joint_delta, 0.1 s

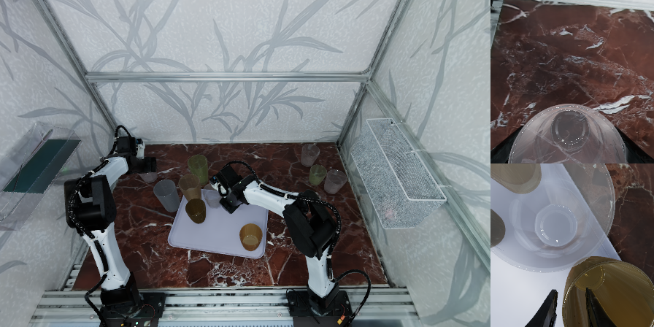R joints 42 112 81 -34 2 -9, 349 -2 71, 33 26 -91, 75 -66 8, 29. L joints 10 122 92 -25 2 2, 533 387 73, 56 5 -83, 11 -99 1, 82. Camera -118 -60 883, 64 -1 -77, -1 -100 0

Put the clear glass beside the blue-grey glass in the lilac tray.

R493470585373503512501 L509439510416520532495
